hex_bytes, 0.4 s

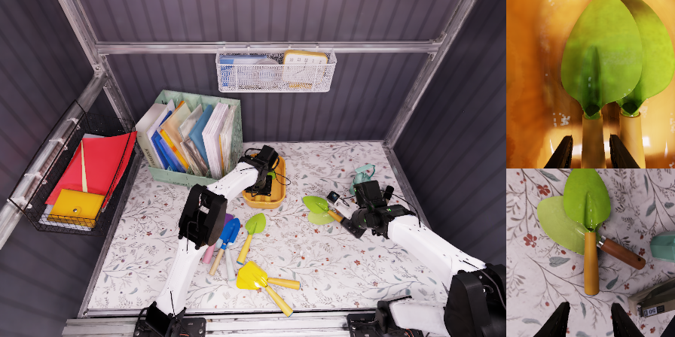R 317 788 420, -2 89 46, 66 -33 67, 38. L 15 849 586, 3 94 34, 99 1 -11, 34. Camera 883, 0 78 63, 100 1 0

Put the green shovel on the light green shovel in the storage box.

8408759E17B386879C8E28E27FA4F37D88488199BA
